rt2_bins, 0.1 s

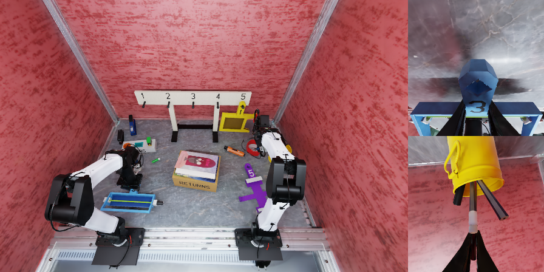R 390 -474 196, 19 -85 -49, 98 12 18, 5. L 202 286 55, -16 1 -99, -4 -100 -1, 34. Camera -125 -63 881, 63 0 -77, 1 -100 0

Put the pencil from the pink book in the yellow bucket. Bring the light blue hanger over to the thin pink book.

0 128 128 128 128 128 128 255 128 128 128 128 128 128 255
